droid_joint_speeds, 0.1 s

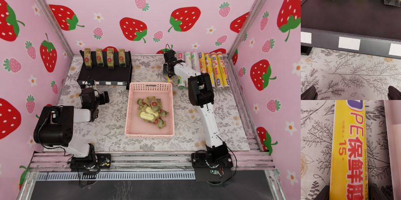R joints 21 147 120 -28 15 20, 597 -137 14, 61 -6 -79, -9 -100 1, 53. L joints -1 89 25 34 -6 -4, 378 318 61, 85 9 -52, 11 -99 1, 94. Camera -167 -3 889, 51 1 -86, -1 -100 -1

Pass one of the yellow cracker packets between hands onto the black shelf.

[0.02, -0.16, 0.09, -0.26, 0.01, 0.02, 0.43, 0.00, 0.00, 0.00, 0.00, 0.00, 0.00, 0.00]
